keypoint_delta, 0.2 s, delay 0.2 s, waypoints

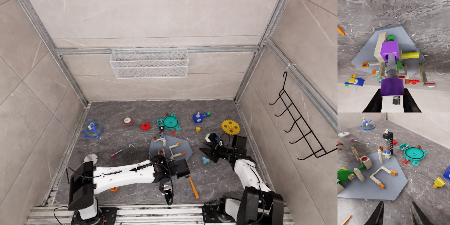R 179 760 393, -74 41 53, 58 -1 82, 39. L -18 773 287, 1 87 49, -100 5 -8, 28. Camera 896, -1 77 64, 100 1 0

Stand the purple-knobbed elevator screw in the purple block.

R499500499499500497504500504 L502499499513499503503497501
